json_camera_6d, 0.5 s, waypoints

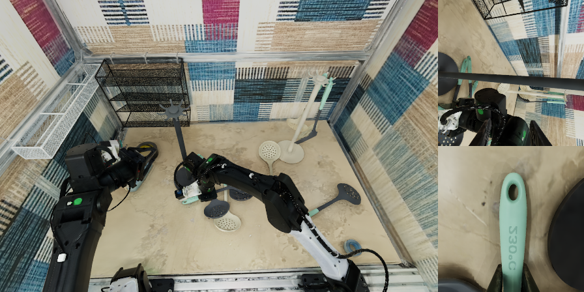R -65 206 834, -18 60 78, -31 -79 53, 17. L -204 29 602, 45 -39 80, 34 -75 -56, 38. Camera 795, -1 -63 -78
{"right": {"position": [-0.065, 0.206, 0.834], "rotation": [-0.934, 0.143, -0.327, -0.307, -0.791, 0.530], "gripper": 0.017}, "left": {"position": [-0.204, 0.029, 0.602], "rotation": [-0.822, -0.529, 0.210, 0.342, -0.754, -0.560], "gripper": 0.038}}

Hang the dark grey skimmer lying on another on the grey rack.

{"right": {"position": [-0.045, 0.165, 0.788], "rotation": [-0.953, 0.095, -0.289, -0.245, -0.801, 0.546], "gripper": 0.000}, "left": {"position": [-0.205, 0.036, 0.611], "rotation": [-0.849, -0.476, 0.227, 0.324, -0.811, -0.487], "gripper": 0.039}}
